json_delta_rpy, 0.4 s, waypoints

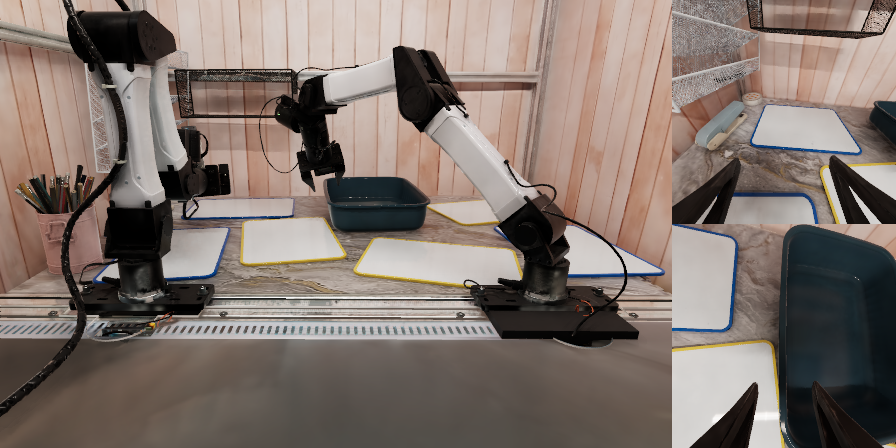R 426 38 107, 56 -12 -82, 9 -97 21, 57. L 375 323 123, 98 13 -18, 15 -99 6, 94. Camera -591 5 314, 96 1 -29, 1 -100 0

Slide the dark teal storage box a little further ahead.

{"right": {"position": {"x": 31.1, "y": -5.7, "z": -54.1}, "rotation": {"roll": -1.0, "pitch": 0.6, "yaw": -0.2}, "grip": 0.60}}
